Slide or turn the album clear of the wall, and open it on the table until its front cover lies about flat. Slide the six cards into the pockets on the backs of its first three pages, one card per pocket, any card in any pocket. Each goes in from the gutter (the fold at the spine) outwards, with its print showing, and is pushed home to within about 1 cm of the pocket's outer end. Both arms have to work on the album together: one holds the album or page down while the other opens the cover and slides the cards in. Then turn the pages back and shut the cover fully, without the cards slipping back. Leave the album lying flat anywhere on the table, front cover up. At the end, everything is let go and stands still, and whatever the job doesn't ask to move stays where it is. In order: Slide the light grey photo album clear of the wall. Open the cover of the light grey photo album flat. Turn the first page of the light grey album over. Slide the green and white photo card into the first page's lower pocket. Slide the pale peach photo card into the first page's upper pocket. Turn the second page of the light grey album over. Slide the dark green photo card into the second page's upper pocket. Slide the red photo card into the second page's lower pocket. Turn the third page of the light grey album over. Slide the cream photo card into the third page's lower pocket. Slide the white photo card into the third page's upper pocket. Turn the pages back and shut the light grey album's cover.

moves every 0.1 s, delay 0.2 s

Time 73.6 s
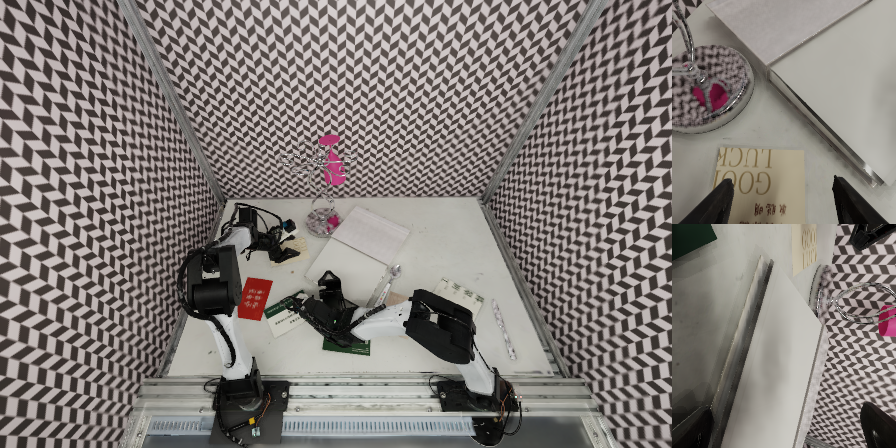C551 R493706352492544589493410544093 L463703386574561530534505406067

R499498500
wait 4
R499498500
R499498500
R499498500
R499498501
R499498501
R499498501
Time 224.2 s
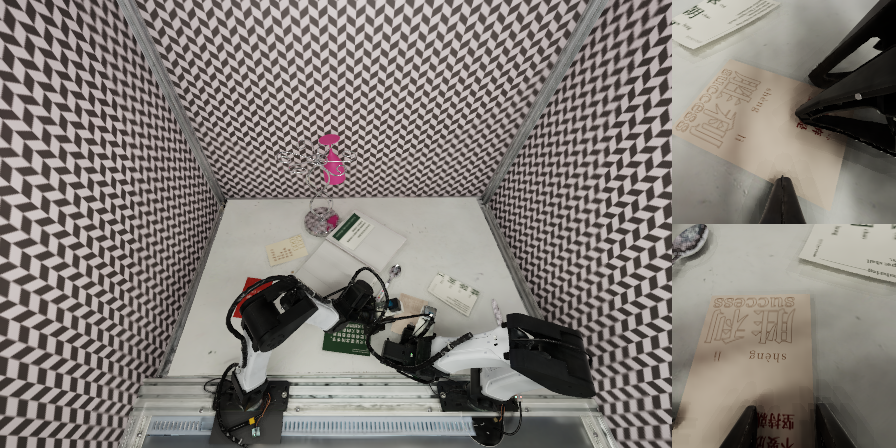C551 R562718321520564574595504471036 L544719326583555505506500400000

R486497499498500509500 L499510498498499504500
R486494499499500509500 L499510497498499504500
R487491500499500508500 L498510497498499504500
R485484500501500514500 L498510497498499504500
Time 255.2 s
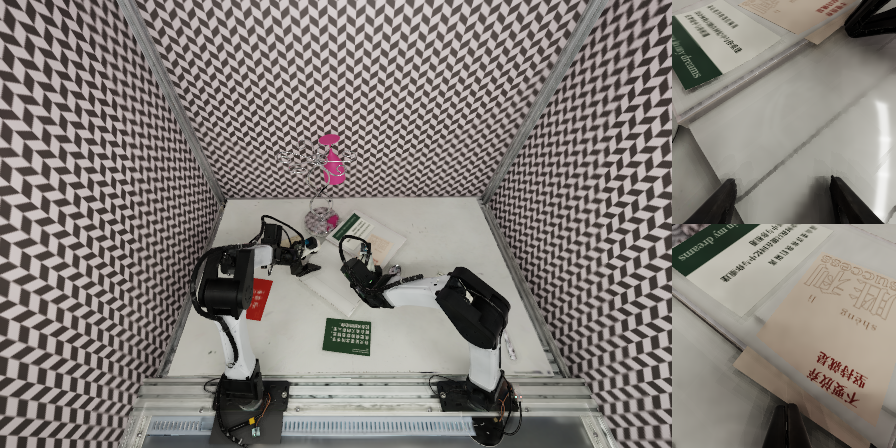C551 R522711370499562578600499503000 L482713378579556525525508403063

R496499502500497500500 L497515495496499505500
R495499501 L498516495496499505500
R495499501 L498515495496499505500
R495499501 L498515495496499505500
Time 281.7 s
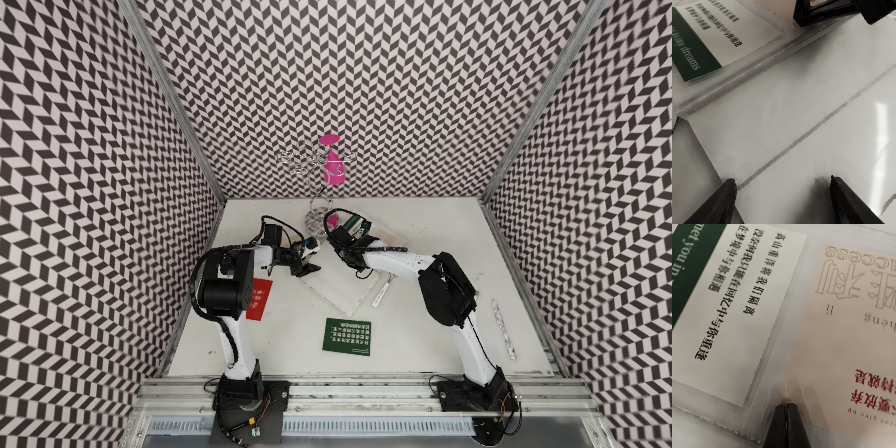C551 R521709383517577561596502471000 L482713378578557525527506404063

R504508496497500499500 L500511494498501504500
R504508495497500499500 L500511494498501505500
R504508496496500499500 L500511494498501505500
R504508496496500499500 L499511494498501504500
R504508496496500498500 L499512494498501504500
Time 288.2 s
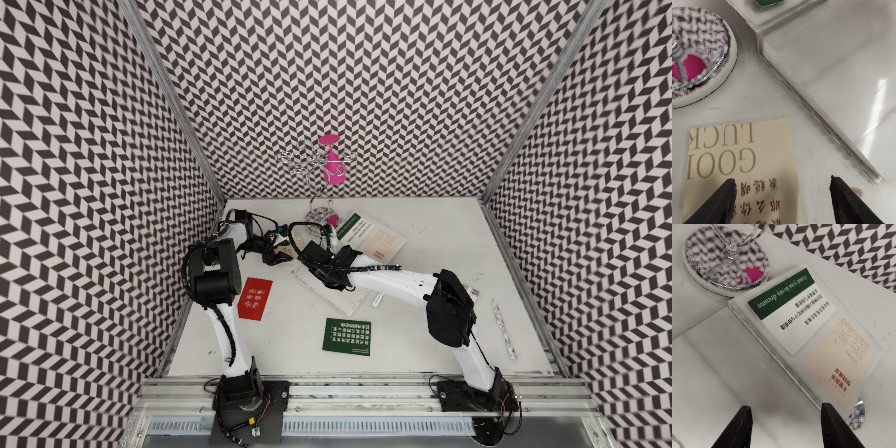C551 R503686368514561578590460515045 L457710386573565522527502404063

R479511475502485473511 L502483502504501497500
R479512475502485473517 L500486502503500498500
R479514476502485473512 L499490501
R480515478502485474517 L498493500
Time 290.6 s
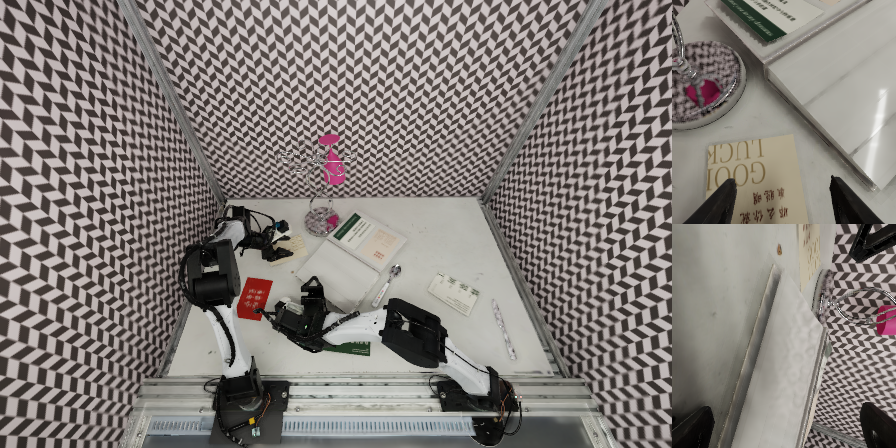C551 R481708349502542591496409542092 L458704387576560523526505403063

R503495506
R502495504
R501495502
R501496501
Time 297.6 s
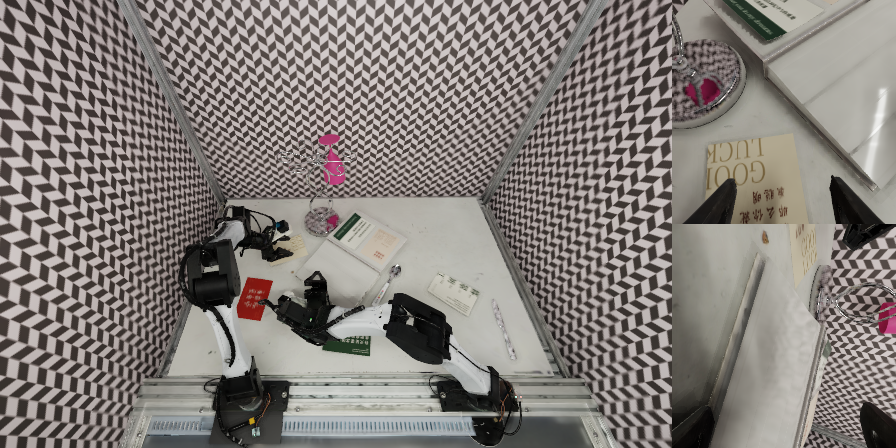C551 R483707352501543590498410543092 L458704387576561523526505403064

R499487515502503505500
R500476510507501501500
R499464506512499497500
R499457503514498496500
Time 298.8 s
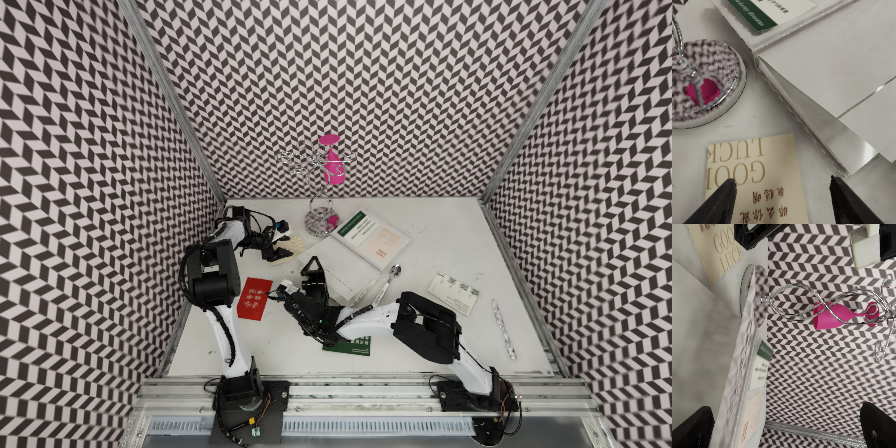C551 R483688358500516599490402516092 L458704387576561523526505403064

R524443522513501508500 L516503492
R523447524509499508500 L524498492504500501500
R521452524506497507500 L529495492506500501500
R519460522503495506500 L528496492506499501500
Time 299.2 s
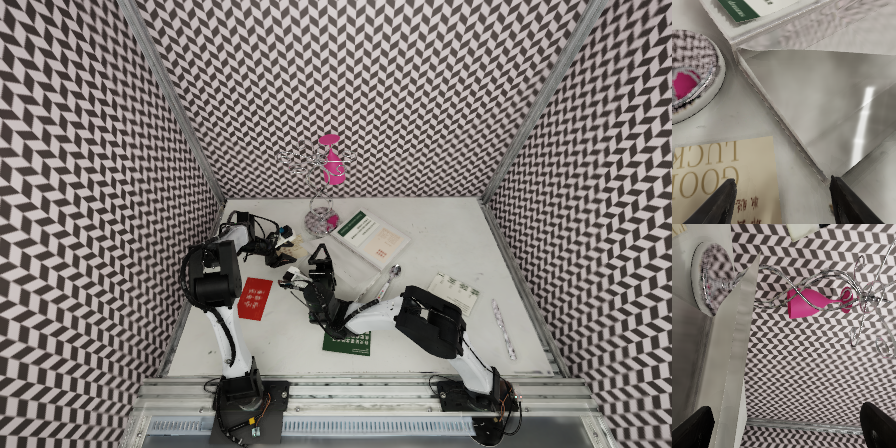C551 R490678365504505600491401505092 L462708382577561520525500403064

R519466524499495505500 L529500494506498501500
R517474524495495503500 L529505495506497501500
R512481520493494503500 L525505497506497501500
R514483524491495503500 L520513501506498501500
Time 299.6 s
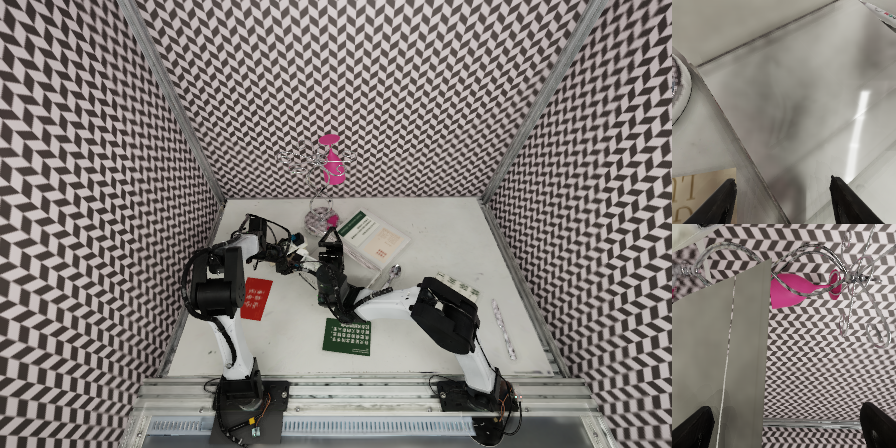C551 R497669373506504600495400504092 L472710375577561519524500403064

R516482528489495504500 L515521507507497501500
R514481524490495505500 L510521508507497501500
R516483525489495506500 L505515509506498501500
R517488526487495506500 L502510509504498501500
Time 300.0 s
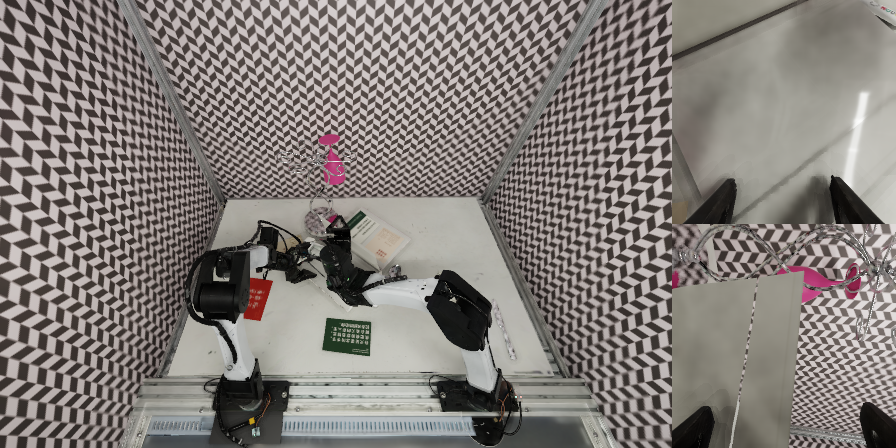C551 R503667382506514599493401514092 L479715371577561520524501403064

R515490525487494505500 L501510507
R519494527487495505500 L500510505
R519500527487495505500 L500510504
R515502524488495505500 L500510503
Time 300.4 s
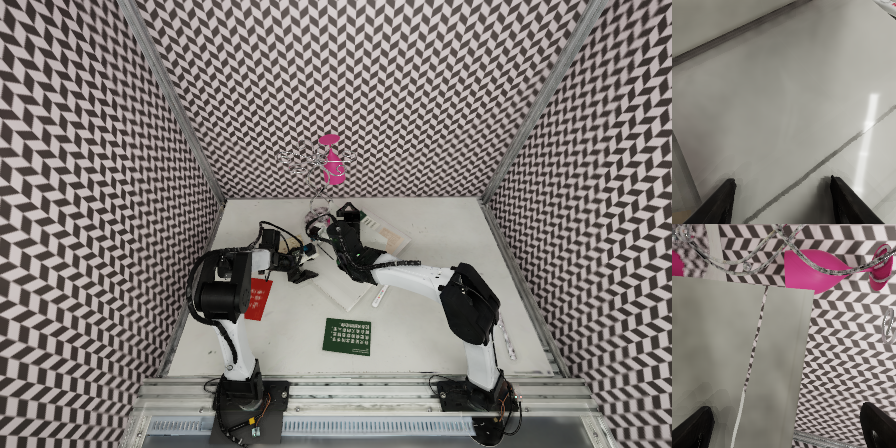C551 R510666392506526596495404526092 L480716372577560523525505403064

R514509525488495504500 L500510503
R513518526487495504500 L499510502
R510525524487495503500 L499509501
R510534524487495502500 L498509499499500503500
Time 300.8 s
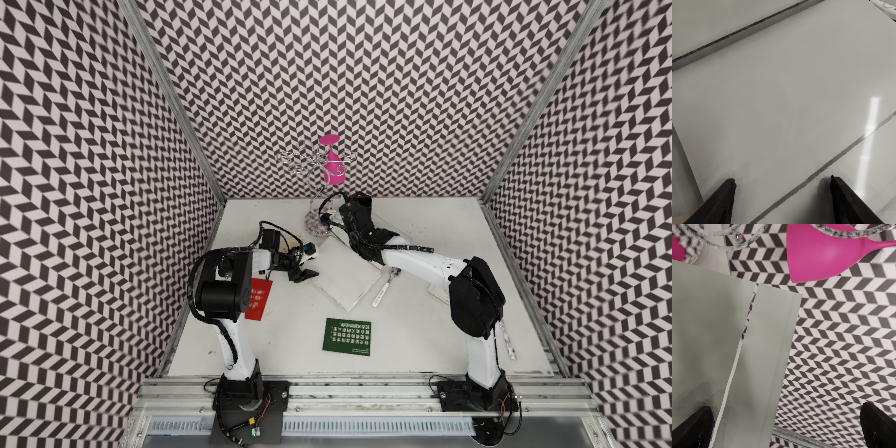C551 R518665402506536593498407536092 L480716373578558524526505404064

R509536522487495503500 L498509499499500504500
R506532520489495503500 L498509499499500504500
R505534518490495504500 L498509499499500504500
R503534516491495504500 L498509499499500504500
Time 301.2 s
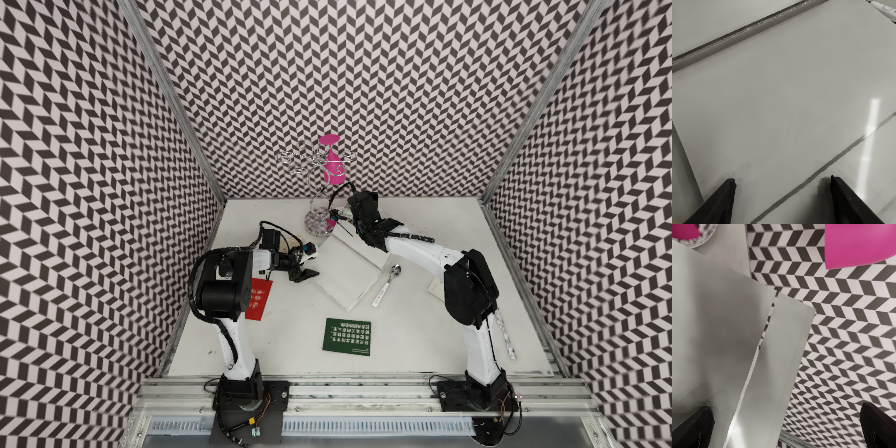C551 R524675410506547588497412547092 L481716374578557524526505404064

R501532514492495505500 L498509499499500504500
R497523509494496505500 L498509499499500504500
R495518506495496505500 L498509499499500504500
R493514504497496505500 L498509499499500504500
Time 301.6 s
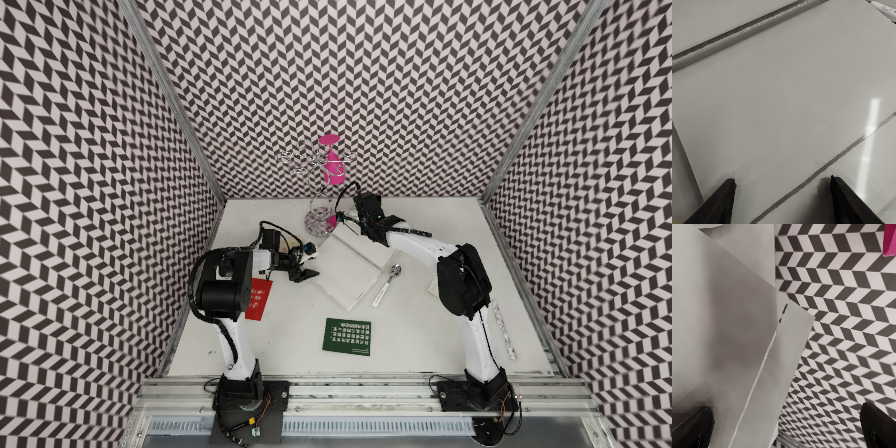C551 R528686415506555583497417555092 L481716374578557524526505404064

R493514504497497505500 L498509499499500504500
R495515504497498504500 L498509499499500504500
R496514505498498504500 L498509499499500504500
R496512504498498504500 L497509499499500504500
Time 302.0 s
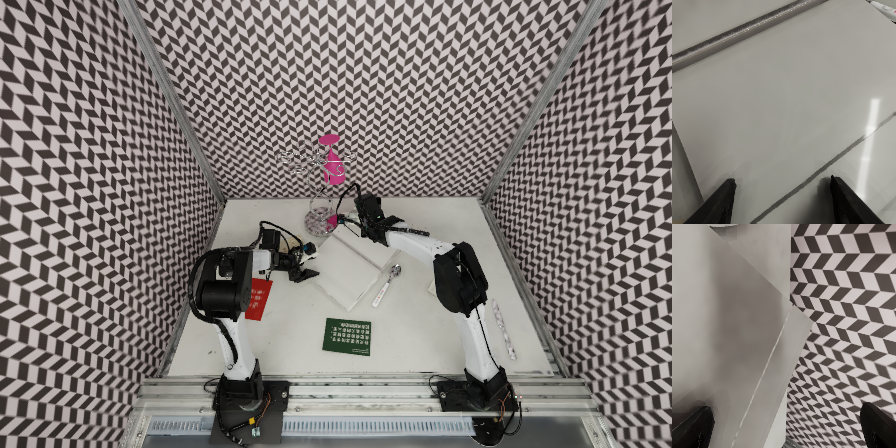C551 R528691416504559581497419559092 L481716374578557524526505404064

R495509504498498505500 L498509499499500504500
R495509504498498505500 L498509499499500504500
R495509504499498505500 L498509499499500504500
R495507503499497504500 L497509499499500504500
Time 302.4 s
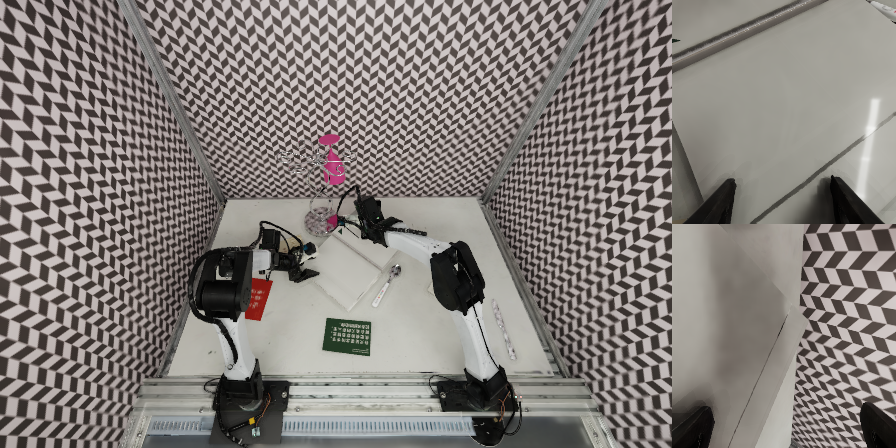C551 R529695417505560580497421561092 L481716374578557524526505404064

R495505502499497504500 L498509499499500504500
R495503502499497504500 L498509499499500504500
R495503502500498504500 L498509499499500504500
R495503502500498504500 L498509499499500504500
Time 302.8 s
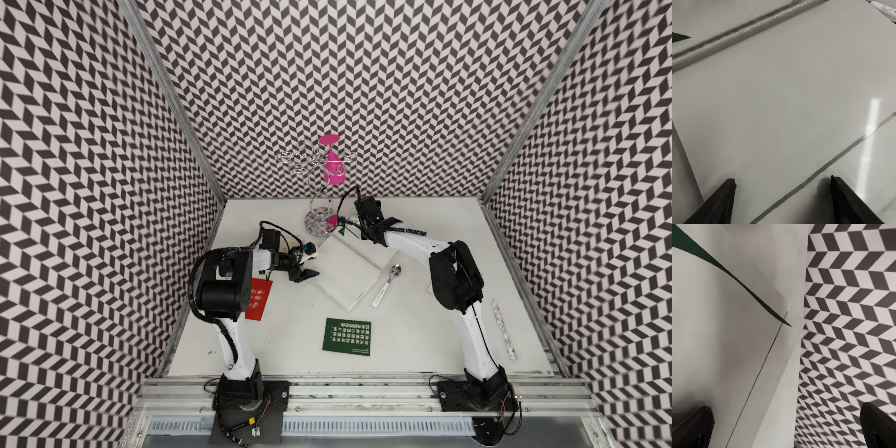C551 R529696417504561579497421561092 L481716374578557524526505404064

R495503502500498504500 L498509499499500504500
R496502502500498503500 L498509499499500504500
R497501502 L498509499499500504500
R498500501 L498509499499500504500
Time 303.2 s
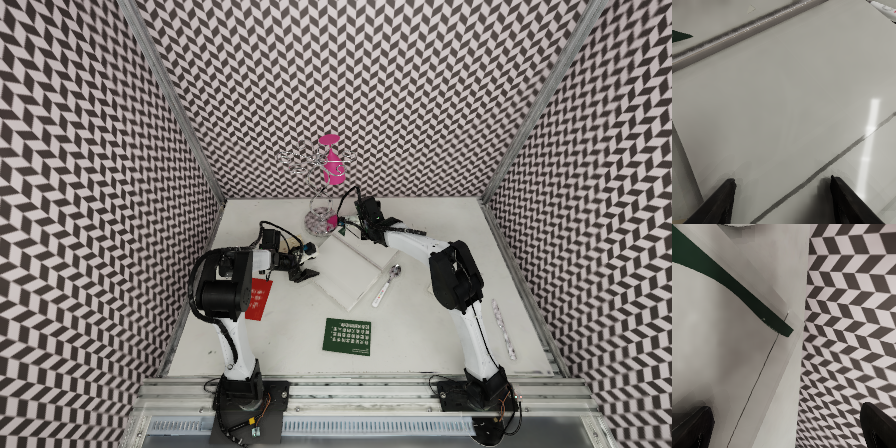C551 R528697417502562579498422562092 L481716374578557524526505404064

L498509499499500504500
L498509499499500504500
L498509499499500504500
L498509499499500504500
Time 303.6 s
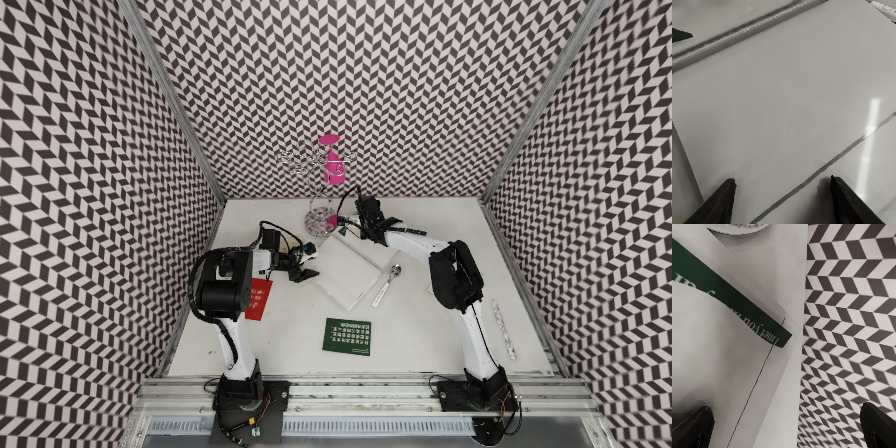C551 R528696418500561579499421561092 L481716374578557524526505404064

L498509499499500504500
L498509499499500504500
L498509499499500504500
L497509499499500504500
L498509499499500504500
R500479499 L498487499499500504500
R500457499 L497465499499500504500
R500452495496499504500 L501454490499493503500
R498452491492498509500 L505445482500487500500
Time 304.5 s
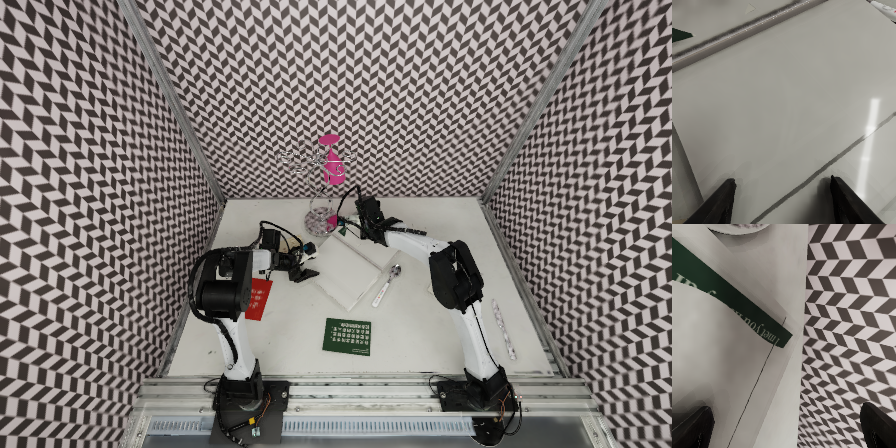C551 R528696417501562578498422562092 L480715374577559524526505404064

R500466486489497510500 L509444479502485496500
R501473477487497510494 L513453477502485494485
R500476470487496511494 L515462476502485494485
R498475465487496512500 L516467471502485494491
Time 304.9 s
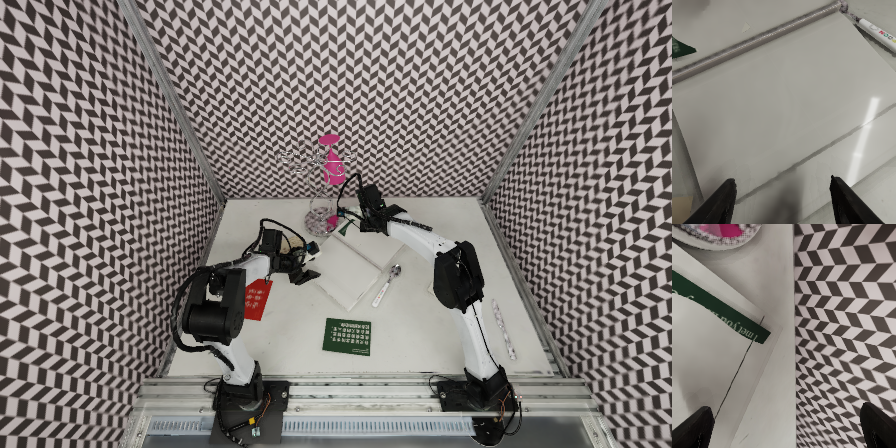C551 R527688417497567574502426567091 L482706367572563530535504406060

R497471471492496511500 L513468481504488494500
R497475466491497511489 L512468484506488494488
R497483460490497511489 L514471481506488494488
R496487453488496512494 L516474471505488494494
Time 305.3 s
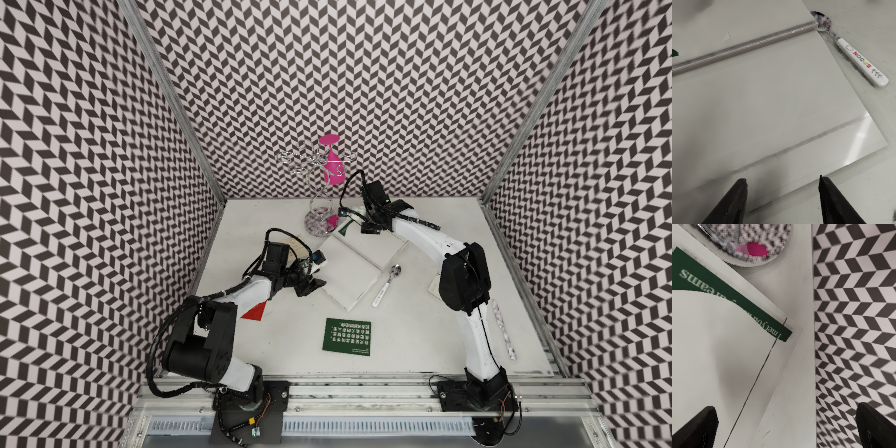C551 R526686410488574566507435575084 L487702355569563537545502411046

R496485461491497510500 L514473480505490494500
R494483461492497511489 L512474483506489494489
R491485458492496512489 L513477481505488494489
R490489449490495513495 L515480471505487494494
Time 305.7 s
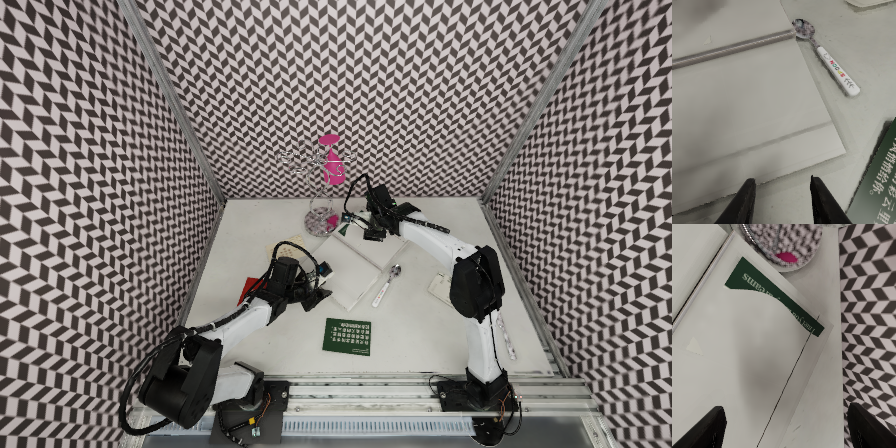C551 R527687400481580557511444582074 L492700345566562543552503415035

R489486459493496511500 L512478480505489493500
R488485460494496512491 L510479483505487493489
R488487459494496512491 L511482482504486493489
R488491452493496513495 L515484472504486493494
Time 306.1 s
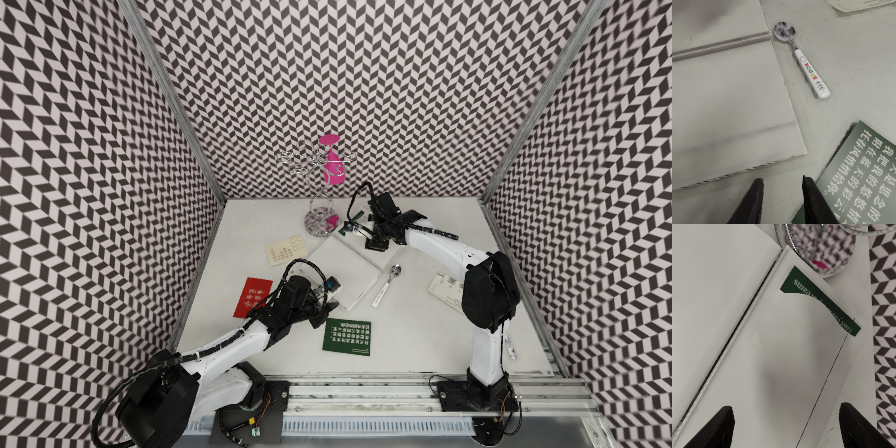C551 R526689388474584548513454588064 L497699334563561547558504418025

R488487463495496511500 L510482481504487492500
R487486464495497512490 L507484484504484492490
R487488464495497513490 L507487483503483493490
R488493455493496513495 L512489473502483493500
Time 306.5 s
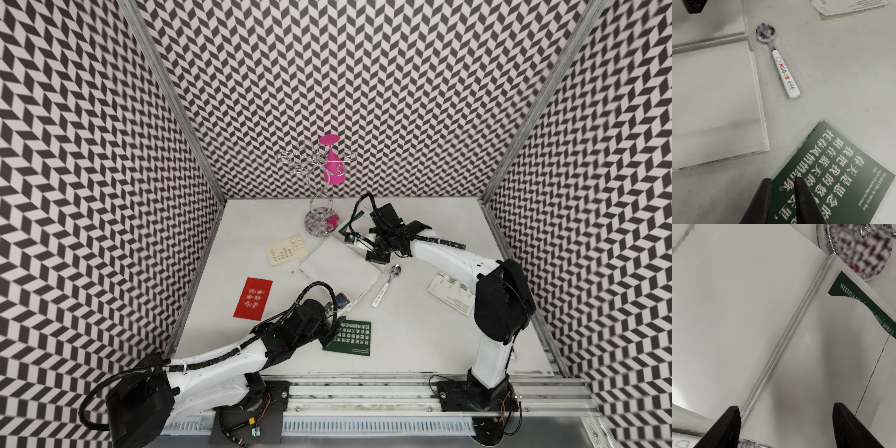C551 R524691376467586540515463592055 L503699323561560552562504422014

R488490463495496511500 L507488483502485492500
R487490465495496512491 L505493486501481493494
R487492464495497513491 L506494485502480492494
R488497456493496514495 L513495474502480492500
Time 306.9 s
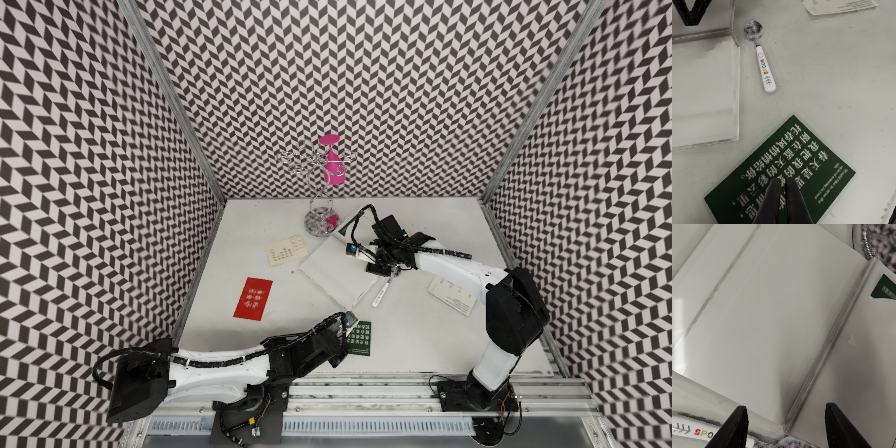C551 R523694364460586532516472595046 L508700312558558557568505427003

R488493465495496512500 L511488484502482490500
R487493466494496513493 L510487492502479487500
R486495466493496514493 L507494495501477487500
R487500457491496515500 L508502490501476489500
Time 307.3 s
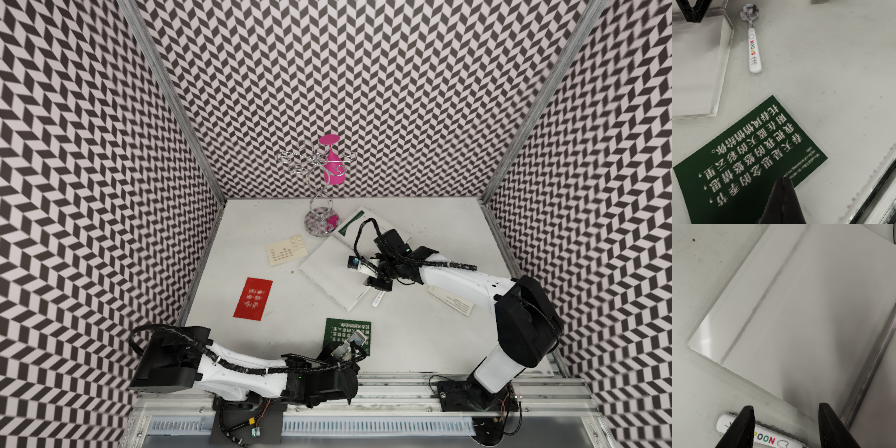C551 R521699352452585524517482597036 L511705302549557566577507436000

R488496466493496513500 L506498492500481490500
R487496469493496514500 L502495501500486490500
R486496473494496515500 L499493506500490491500
R487499470493495515500 L499496506501494493500
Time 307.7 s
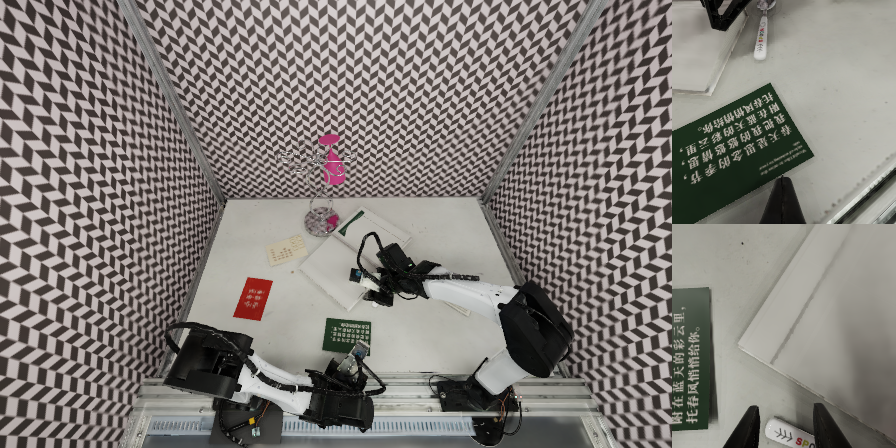C551 R520704342446583516516492598033 L514709298542555572585505447000

R487497472493495514500 L500499505501496495500
R487494479494495514500 L500496504501497495500
R487492485495496513500 L501493504500497496500
R489492487496496512500 L502491504500497496500
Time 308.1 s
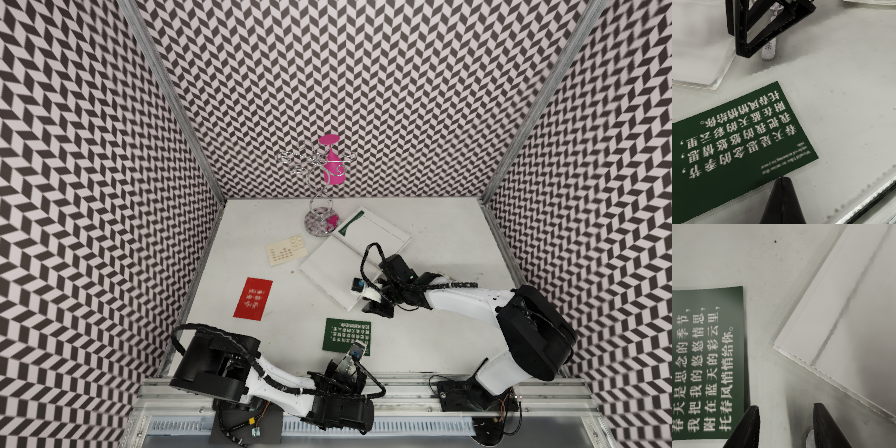C551 R519709334439579508515502599033 L513711298540554574587502451000

R490493489496496511500 L501491504500498496500
R492495490496496509500 L502491503500498497500
R493496490496496508500 L502491503501498497500
R494498490496496508500 L501491503501498497500
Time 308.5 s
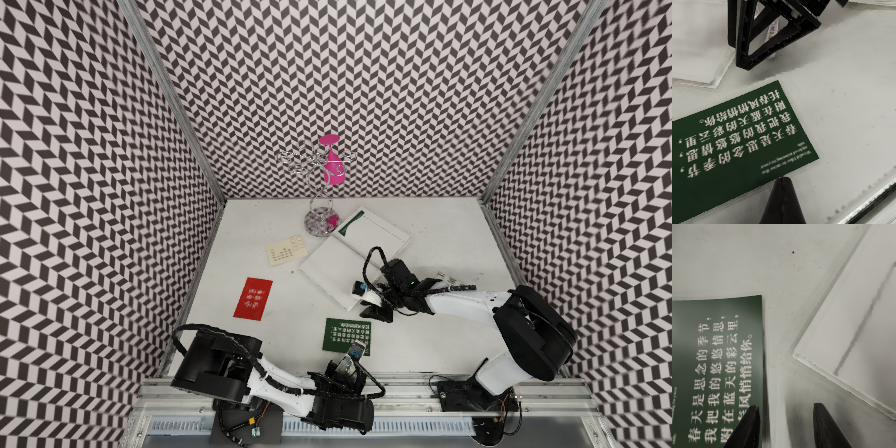C551 R517710331433574503513508599033 L513711298540554574588501452000

R495501489495496507500 L502492503500499497500
R496499492496497506500 L502493502
R496496495497498504500 L501495501
R497494496499498504500 L501498500
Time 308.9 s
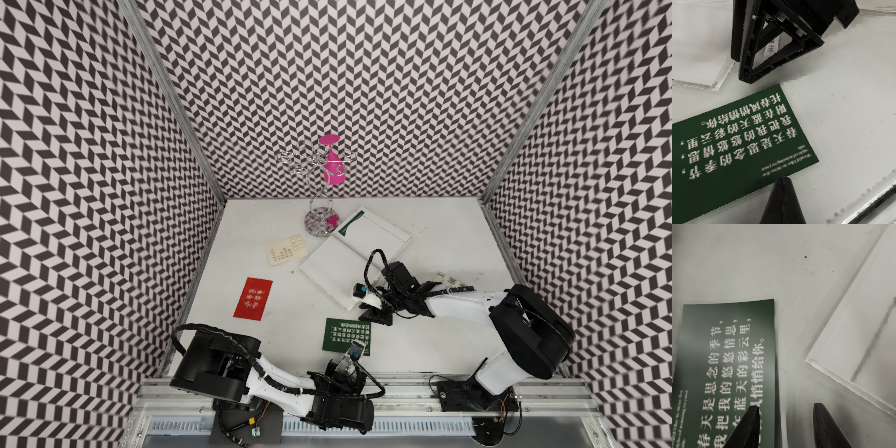C551 R516711329429571500511512599033 L513710299540553575588500453000

R497494497499498503500
R498495496499498503500
R498495496499498502500
R499495497
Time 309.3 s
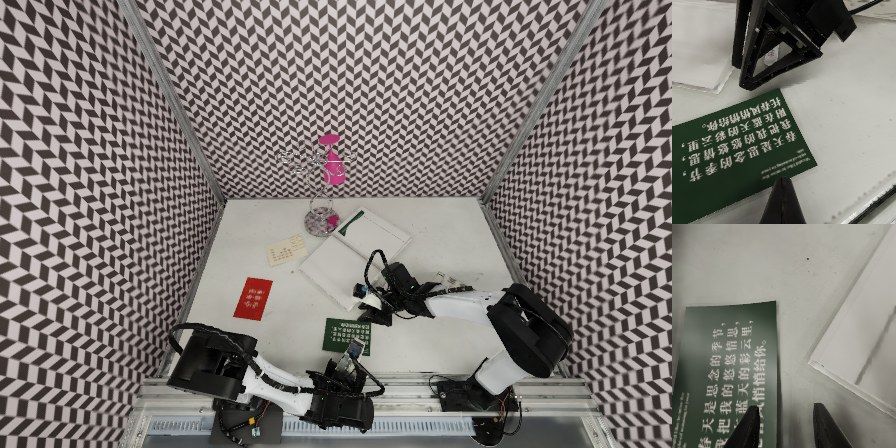C551 R516711329428569499511512599033 L513709299541552575588498453000

R499496498
R500497498
R500497499
R500497500
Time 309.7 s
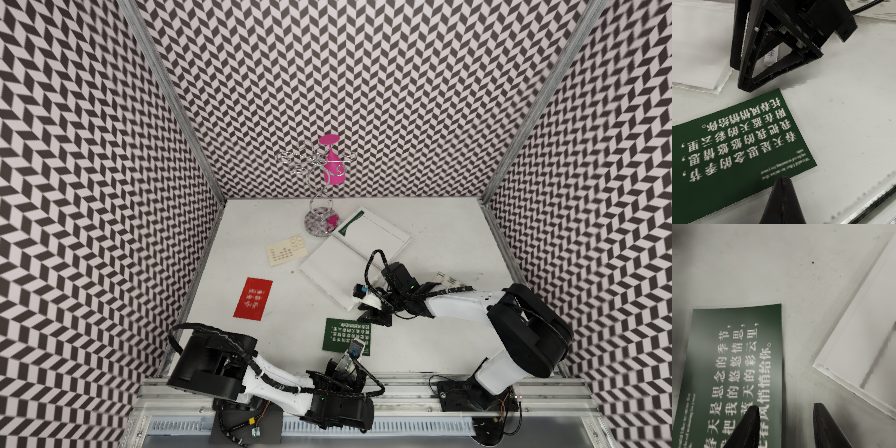C551 R515711328427568497509514599033 L514709299541552575588498453000

R501497500
R501497500
R500497500
hold
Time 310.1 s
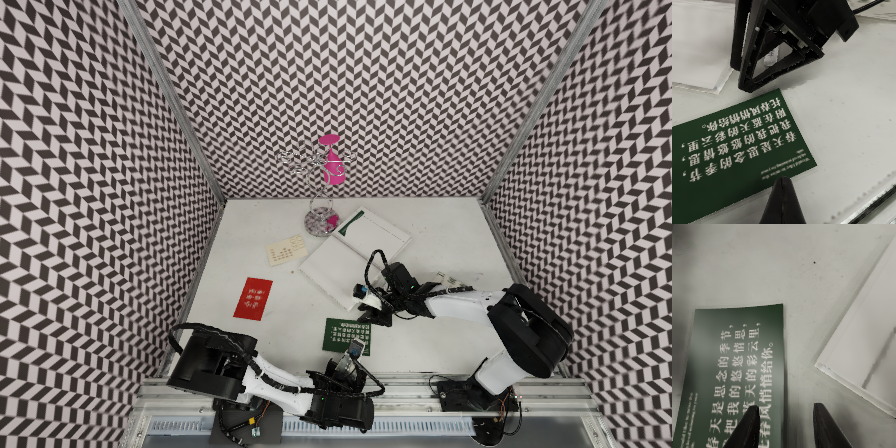C551 R516711328427568497509514599033 L514709299541552575588499453000

hold
hold
R500514495 L502511497500499501500
R500528490 L504521493
R501533488 L504525492
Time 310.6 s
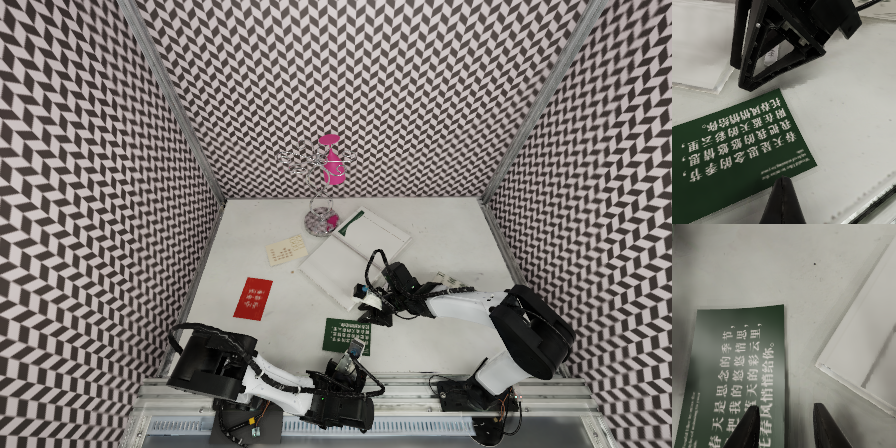C551 R516710327427568497509514599033 L514709299541552575588499453000

R500526493 L503522495
R497512500 L503514496500499496500
R495508503503501502500 L503511497500499495500
R496514500 L500512498501499497500
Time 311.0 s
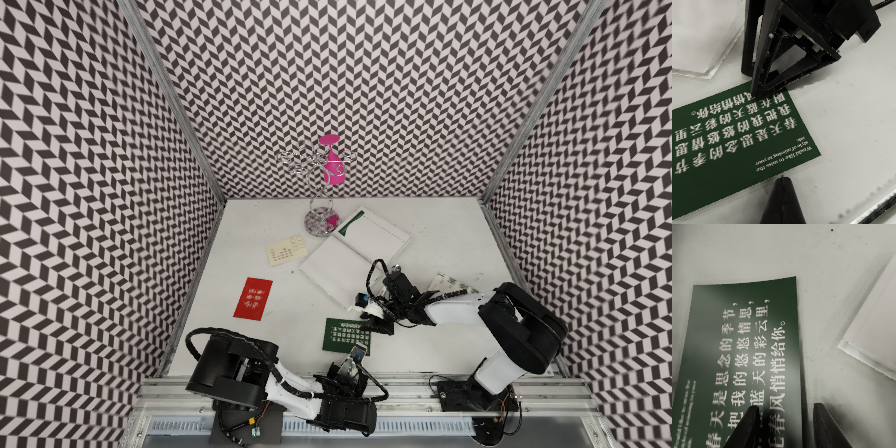C551 R517717324427569496509515598033 L514716298538554575589502454000

R498518496 L498513499
R499519494 L497513501
R498513490 L496512504
R499513485 L495511507
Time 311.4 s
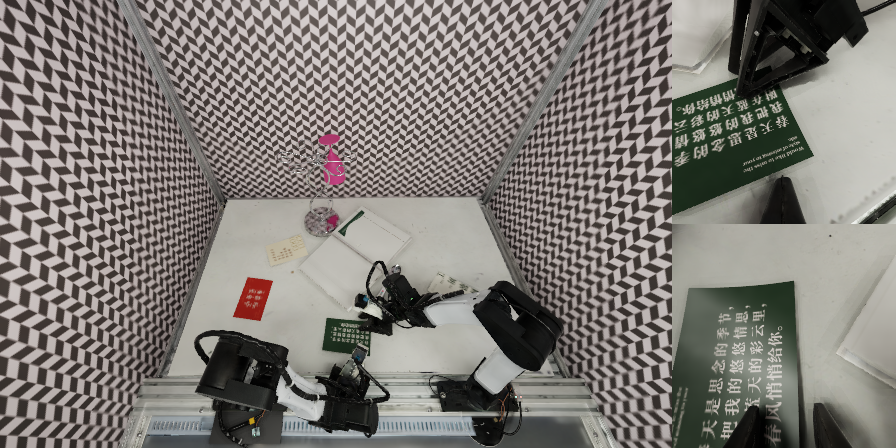C551 R516718324426567497508514599033 L516718298539553575589500454000

R501512482498501497500 L496510507
R503512481498502496500 L495511508
R505510484497502495500 L494511505
R505509486497502495500 L493512502500501503500
